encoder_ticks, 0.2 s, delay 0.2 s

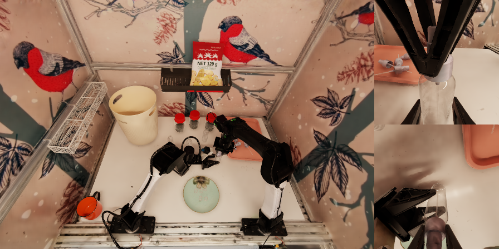R joints 27 113 95 -69 -4 45, 339 -122 120, 1 8 -100, -31 -95 -8, 24. L joints -37 143 64 77 49 3, 337 -113 50, 6 -100 -5, -100 -6 0, 35. Camera -153 78 916, 66 -1 -75, 1 -100 3
2352,3333,3134,1262,2005,2558,24,1627,3677,2776,2919,2605,2077,35

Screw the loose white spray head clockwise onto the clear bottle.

2352,3333,3134,1263,2005,2518,16,1627,3678,2772,2918,2604,2082,14
